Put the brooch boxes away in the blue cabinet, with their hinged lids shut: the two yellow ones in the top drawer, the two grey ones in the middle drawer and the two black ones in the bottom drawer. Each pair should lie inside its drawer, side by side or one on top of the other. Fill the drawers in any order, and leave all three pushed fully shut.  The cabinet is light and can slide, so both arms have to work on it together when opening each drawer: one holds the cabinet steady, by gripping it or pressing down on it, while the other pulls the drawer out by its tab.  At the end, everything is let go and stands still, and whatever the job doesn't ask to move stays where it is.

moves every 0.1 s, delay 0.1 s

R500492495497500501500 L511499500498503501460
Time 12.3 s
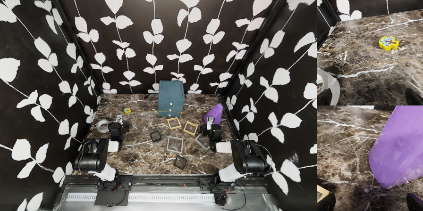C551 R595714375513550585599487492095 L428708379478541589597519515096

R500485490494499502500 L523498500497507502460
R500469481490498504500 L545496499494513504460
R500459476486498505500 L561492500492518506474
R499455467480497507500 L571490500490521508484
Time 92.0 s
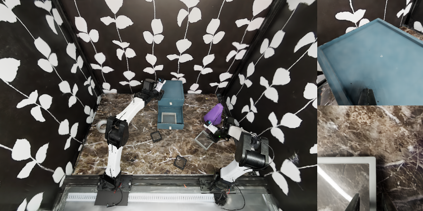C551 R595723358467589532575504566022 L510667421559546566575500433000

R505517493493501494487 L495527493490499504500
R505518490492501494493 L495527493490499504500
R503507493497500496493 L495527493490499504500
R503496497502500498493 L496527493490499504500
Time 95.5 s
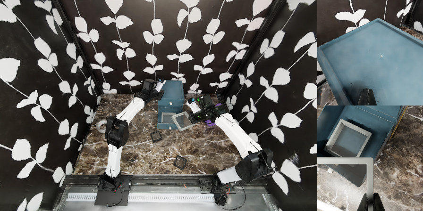C551 R549675368471586541591512540008 L510667421559546566575500433000

R465515534499542489493 L495527493491499504500
R482514525500535491493 L495527493491499504500
R490511519501528492493 L496527493490499504500
R499509510501519494493 L495527493490499504500
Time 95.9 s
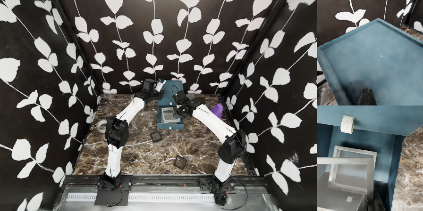C551 R534679378493589544600503509008 L510667421559546566575500433000

R501506506501512496493 L495527493490499504500
R502505503501508497493 L495527493491499504500
R500505504502505498493 L496527493490499504500
R498504505502504498493 L496527493490499504500
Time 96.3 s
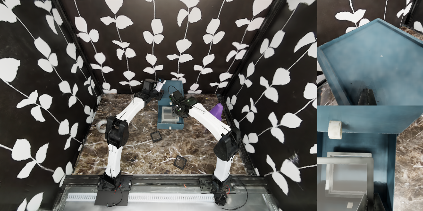C551 R535679378501590544600500498008 L510667421559546566575500433000

R497505505502503498493 L495527493490499504500
R497505505502502498493 L495527493491499504500
R497504503 L495527493491499504500
R498500503 L496527493490499504500
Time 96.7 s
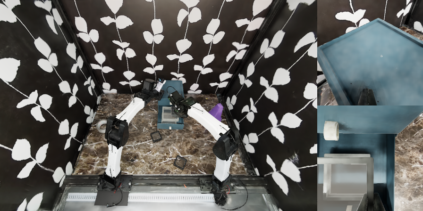C551 R535681379504589544600498496008 L510667421559546566575500433000

R499499503 L495527493490499504500
L495527493490499504500
L495527493490499504500
L496527493491499504500
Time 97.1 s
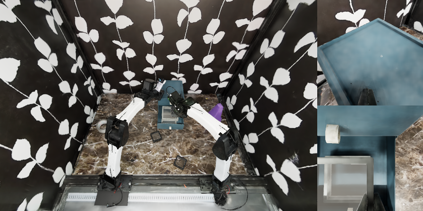C551 R534681380504589546600498495008 L510667421559546566575500433000

L496527493491499504500
L496527493490499504500
R500507500 L495527493490499504500
R500513502 L495527493491499504500
R500519502 L495527493490499504500
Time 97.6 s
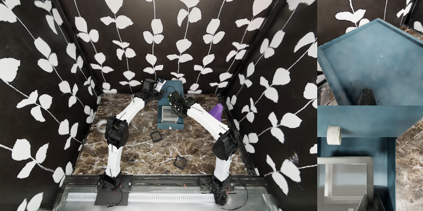C551 R534681380504588547600498495008 L510667421559546566575500433000

R501523502 L495527493490499504500
R501528503 L495527493490499504500
R500532504 L496527493490499504500
R500533504 L496527493490499504500
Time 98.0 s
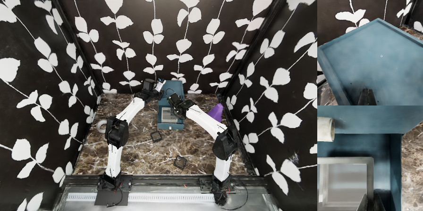C551 R534687380504589546600498495008 L510667421559546566575500433000

R500530505 L496527493490499504500
R500519505 L495527493491499504500
R500510503 L495527493491499504500
R501505502 L495527493490499504500
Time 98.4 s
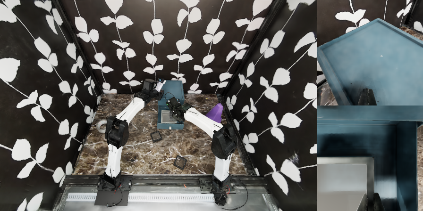C551 R533695381504589546600498495008 L510667421559546566575500433000

R502505500 L495527493490499504500
R504505498 L495527493490499504500
R504506497 L496527493490499504500
R504505497 L496527493490499504500
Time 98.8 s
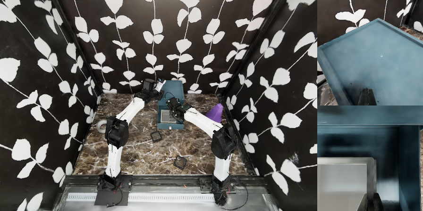C551 R533695382504588547600499495008 L510667421559546566575500433000

R502501499 L496527493491499504500
L495527493491499504500
L495527493490499504500
L495527493490499504500
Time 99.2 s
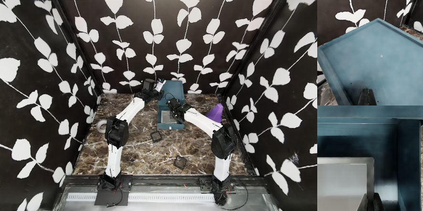C551 R534696381504589546600498495008 L510667421559546566575500433000

L495527493490499504500
L495527493490499504500
R500499500500500501514 L495527493491499504500
R500499500500500501510 L496527493490499504500
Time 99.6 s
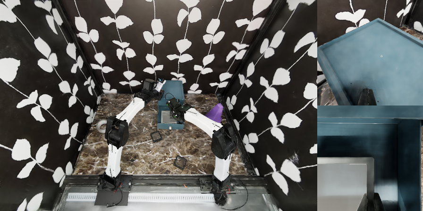C551 R533696381504589546600498496009 L510667421559546566575500433000

R500499500500500501508 L496527493490499504500
L496527493490499504500
L495527493491499504500
L495527493491499504500
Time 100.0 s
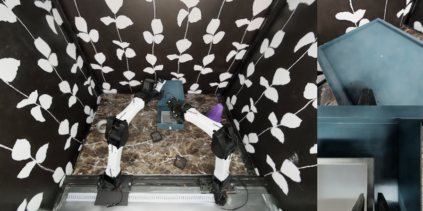C551 R533696381503589546600498496019 L510667421559546566575500433000

R500491500 L495527493490499504500
R500483499 L495527493490499504500
R500470498 L496527493490499504500
R500458498 L496527493490499504500
R499457489504500500518 L495527493491499504500
R499462479507500499518 L495527493491499504500
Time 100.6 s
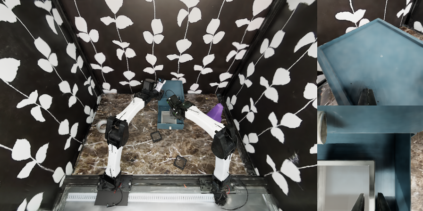C551 R533689382502588547600500496022 L510667421559546566575500433000

R495473457513501497511 L495527493490499504500
R487479440519501497500 L495527493490499504500
R482493437523502498500 L495527493490499504500
R481500447527504500500 L496527493490499504500
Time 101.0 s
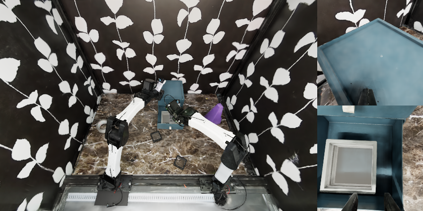C551 R530682367502583556600497501036 L510667421559546566575500433000

R485516470529507502500 L496527493490499504500
R486527485530509503500 L496527493490499504500
R489525506529509504500 L495527493491499504500
R489515520528508506500 L495527493491499504500
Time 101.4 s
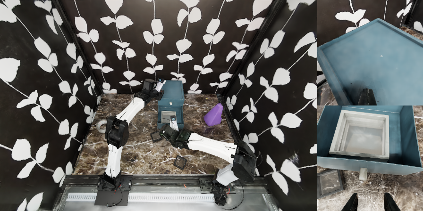C551 R525692352503569572600493503036 L510667421559546566575500433000

R490503533523507507500 L495527493490499504500
R493498536518505505500 L495527493490499504500
R496492545514504503500 L495527493490499504500
R500493551511503501500 L496527493490499504500
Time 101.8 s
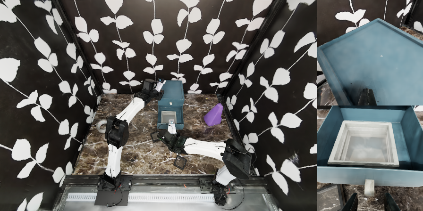C551 R523696359503555583600498498036 L510667421559546566575500433000

R500495558510502499500 L496527493490499504500
R497493563510500500500 L496527493490499504500
R493490567510499501500 L495527493491499504500
R492489567510498501500 L495527493491499504500
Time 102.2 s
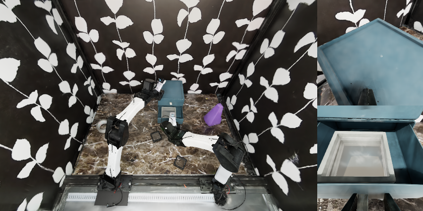C551 R526697376507549587600497494036 L510667421559546566575500433000

R492489562509498501500 L495527493490499504500
R491489555509497502500 L495527493490499504500
R491489542507497502500 L495527493490499504500
R491490532506497502500 L496527493490499504500
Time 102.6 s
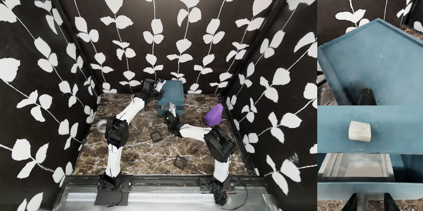C551 R526697394508544589600496493036 L510667421559546566575500433000

R491492525505498502500 L496527493490499504500
R491494522504499502500 L496527493490499504500
R493497516503499502500 L495527493491499504500
R494497511502499502500 L495527493491499504500
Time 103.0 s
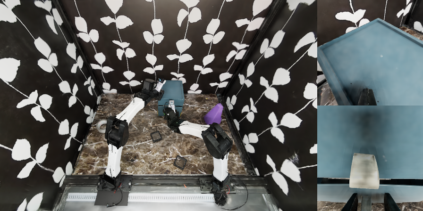C551 R526695400506542591600497495036 L510667421559546566575500433000

R494498507 L495527493490499504500
R494498506 L495527493490499504500
R494498506 L495527493490499504500
R495498506 L496527493491499504500
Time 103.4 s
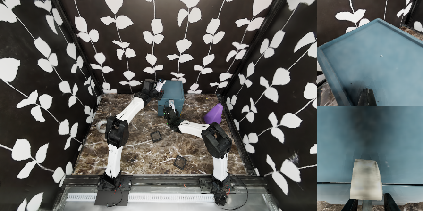C551 R525695401506542591600497495036 L510667421559546566575500433000

R496498506 L496527493490499504500
R497499504 L495527493490499504500
R498500502 L495527493490499504500
L495527493490499504500
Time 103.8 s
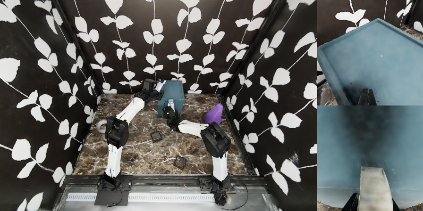C551 R524695402505541591600498496036 L510667421559546566575500433000

L496527493490499504500
R499500490 L496527493490499504500
R499500480 L496527493490499504500
R498502470498499500500 L495527493491499504500
R498502462495498498500 L495527493491499504500
R494498459490496497494 L495527493490499504500
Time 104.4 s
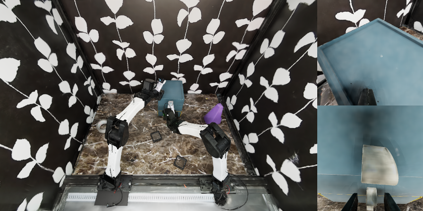C551 R523698399504542590600497497036 L510667421559546566575500433000

R493499458485495496494 L495527493490499504500
R488510451476492493500 L495527493490499504500
R482519445470488492500 L496527493490499504500
R475525438465485491500 L496527493490499504500
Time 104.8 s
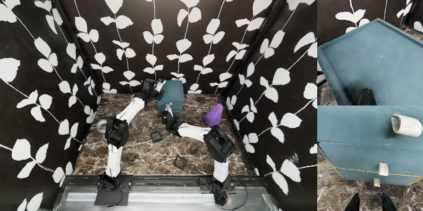C551 R518698389499554584600493505031 L510667421559546566575500433000

R475530433461484491500 L496527493490499504500
R478534433459484491500 L495527493490499504500
R482543434458484490500 L495527493491499504500
R492550440460486490500 L495527493491499504500
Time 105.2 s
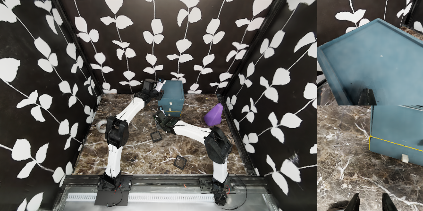C551 R506701376487576564597495525031 L510667421559546566575500433000

R498548446463488490500 L496527493490499504500
R505539459473493492500 L495527493490499504500
R507530470483496494500 L495527493490499504500
R510520478490498495500 L495527493490499504500
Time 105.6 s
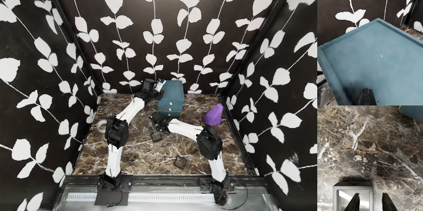C551 R502713366486591538593500536031 L510667421559546566575500433000

R510513482493499495500 L496527493490499504500
R511512484494500495500 L496527493490499504500
R512512485494500495500 L495527493490499504500
R512512485494500494500 L495527493490499504500
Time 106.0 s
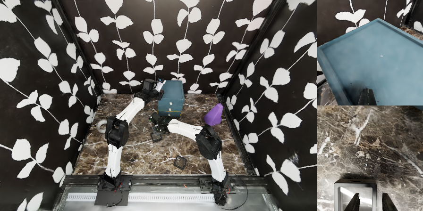C551 R501714365485592535593501537031 L510667421559546566575500433000

R512512485495500494500 L495527493491499504500
R511510486495500495500 L496527493491499504500
R509507489496500496500 L496527493490499504500
R504502494 L495527493490499504500
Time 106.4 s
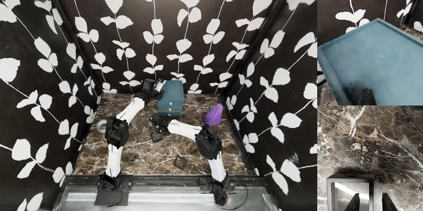C551 R504717362488594532593499537031 L510667421559546566575500433000

R500498497 L495527493490499504500
R499498499 L495527493491499504500
R498498500 L496527493491499504500
R499497501 L496527493490499504500
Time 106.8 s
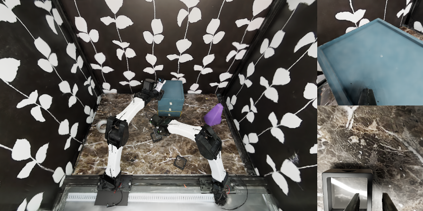C551 R505718361490595530593498538031 L510667421559546566575500433000

R499497501 L495527493490499504500
R499497501 L495527493490499504500
R499498501 L495527493490499504500
R499498501 L496527493490499504500
R499498501 L496527493490499504500
R499498501 L496527493491499504500
R499498501 L495527493491499504500
R499498501 L495527493490499504500
R499498501 L495527493490499504500
R499498501 L495527493490499504500
R499498501 L495527493490499504500
R499498501 L496527493490499504500
R499503501 L496527493490499504500
R499509501501501500500 L496527493491499504500
R499515500 L495527493491499504500
R501521499 L495527493490499504500
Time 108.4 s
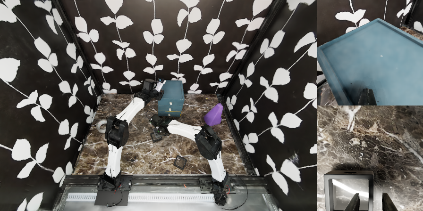C551 R504718361489594531593499537031 L510667421559546566575500433000

R503526497498501497500 L495527493490499504500
R505530496496500495500 L495527493490499504500
R506534494494500494500 L495527493490499504500
R508536493492500493500 L496527493490499504500
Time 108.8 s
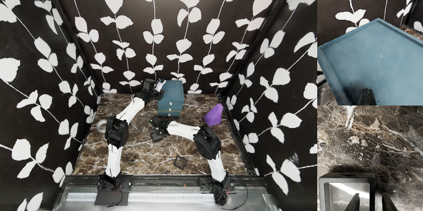C551 R504722361489595530593499537031 L510667421559546566575500433000

R507529493493500494470 L496527493490499504500
R508529493493500494470 L496527493490499504500
R511530493494500493487 L495527493491499504500
R512530492493500493494 L495527493491499504500
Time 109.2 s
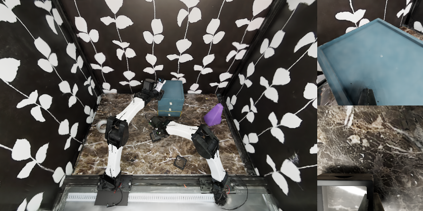C551 R503723361489595530593499537007 L510667421559546566575500433000

R510522494495500494494 L495527493491499504500
R508514496498500496494 L495527493490499504500
R506500498500500498494 L495527493490499504500
R505487500502500500494 L495527493490499504500
R505475500 L496527493490499504500
R505464500 L496527493490499504500
R504463501 L496527493490499504500
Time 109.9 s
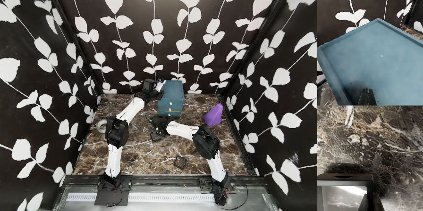C551 R504721360489595530593500537007 L510667421559546566575500433000

R502467502 L495527493491499504500
R503479501 L495527493491499504500
R505488500 L495527493490499504500
R504492500 L495527493490499504500
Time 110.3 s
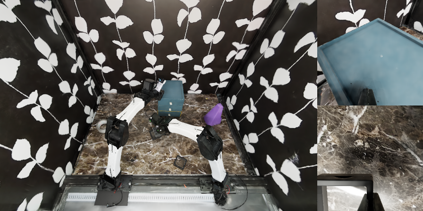C551 R503714360488595530593500537007 L510667421559546566575500433000

R503492502 L495527493490499504500
R501492502 L496527493490499504500
R501491503 L496527493490499504500
R501491503 L495527493490499504500
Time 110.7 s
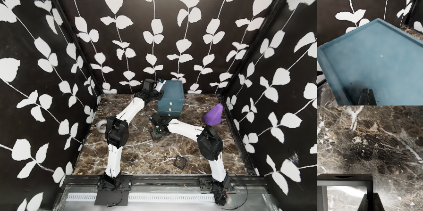C551 R504714360489595529593499537007 L510667421559546566575500433000

R501492503 L495527493490499504500
R501495503 L495527493490499504500
R501498502 L496527493490499504500
L496527493490499504500
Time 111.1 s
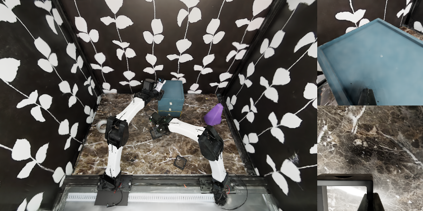C551 R504712360489594531593499536007 L510667421559546566575500433000

L496527493491499504500
L495527493491499504500
L495527493490499504500
R501503493499506499494 L495527493490499504500
R502504486499511499494 L495527493490499504500
R502506473499521500494 L495527493490499504500
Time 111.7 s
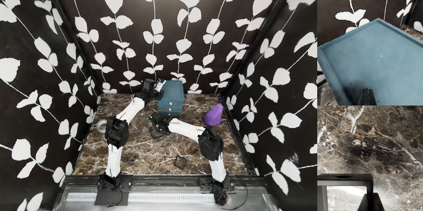C551 R504711360490594531594499535007 L510667421559546566575500433000

R504508462499529500494 L496527493491499504500
R507513462499532500494 L496527493490499504500
R510516468499532499494 L495527493490499504500
R512522482500525499494 L495527493490499504500
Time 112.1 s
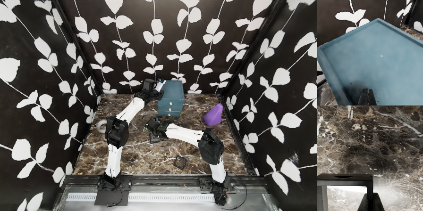C551 R503712350496594533599499514007 L510667421559546566575500433000

R512526492500518498494 L495527493491499504500
R510530496500511498494 L496527493491499504500
R506531498500507498494 L495527493490499504500
R505528498499504498494 L495527493490499504500
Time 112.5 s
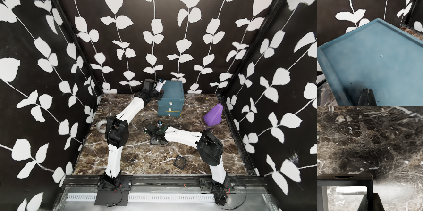C551 R504715347500594534600500499007 L510667421559546566575500433000

R504524498499503497494 L495527493490499504500
R505521497499503496494 L496527493490499504500
R506521497498502496494 L496527493490499504500
R506521496498502496494 L496527493490499504500
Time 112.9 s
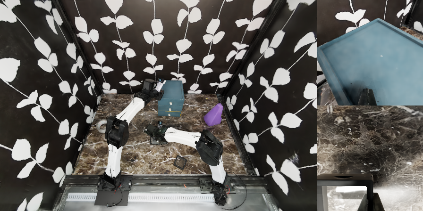C551 R504717348499594535600502497007 L510667421559546566575500433000

R506521496498502496494 L495527493490499504500
R506518496498502496494 L495527493491499504500
R505511497499501497494 L495527493490499504500
R502503498 L496527493490499504500
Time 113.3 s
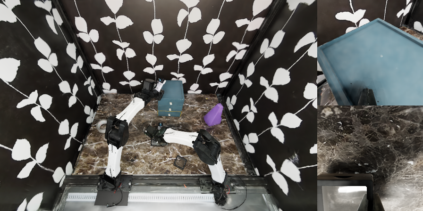C551 R505722347503594533600499495007 L510667421559546566575500433000

L495527493490499504500
L495527493490499504500
L495527493491499504500
L496527493490499504500
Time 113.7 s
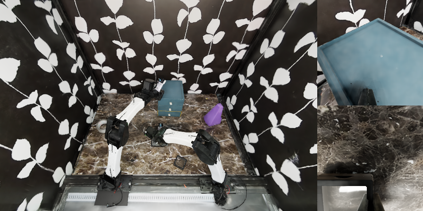C551 R506722347504594533600498495007 L510667421559546566575500433000

L496527493490499504500
R500499500500500500518 L495527493490499504500
R500498500500500500518 L495527493490499504500
R500498500500500500514 L495527493491499504500
L496527493491499504500
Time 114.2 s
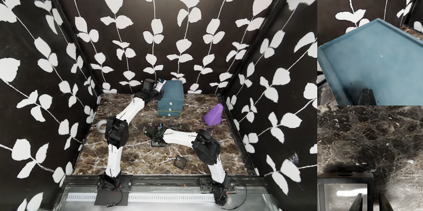C551 R506722347504594533600498495024 L510667421559546566575500433000

L496527493490499504500
L495527493490499504500
R499490500 L495527493490499504500
R499482501 L495527493490499504500
R498472502 L496527493490499504500
R498463503502500502500 L496527493491499504500
